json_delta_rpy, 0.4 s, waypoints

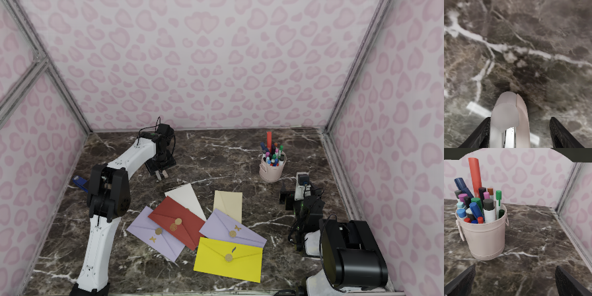R 368 -332 115, 97 -7 -24, -4 -99 9, 91. L 514 191 21, 22 14 -97, 51 -86 -1, 65. Camera -106 -57 917, 63 -1 -78, -2 -100 0

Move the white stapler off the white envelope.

{"right": {"position": {"x": 0.0, "y": 0.0, "z": 0.1}}, "left": {"position": {"x": 1.0, "y": 5.4, "z": -2.9}, "rotation": {"roll": 0.5, "pitch": 0.0, "yaw": 0.6}, "grip": 0.61}}
